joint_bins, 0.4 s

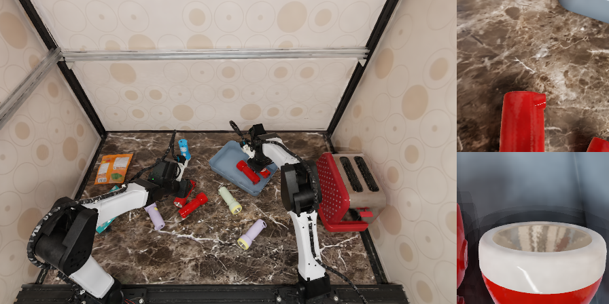R joints 15 135 111 -51 4 -27, 505 -197 27, 27 -1 -96, 62 -76 18, 35. L joints -27 96 55 -10 3 -7, 382 110 81, 55 -32 -77, -37 -92 11, 48. Camera -125 -51 885, 64 -1 -77, -2 -100 0

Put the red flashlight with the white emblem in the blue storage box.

128 127 120 136 128 127 54 129 148 118 159 130 129 129
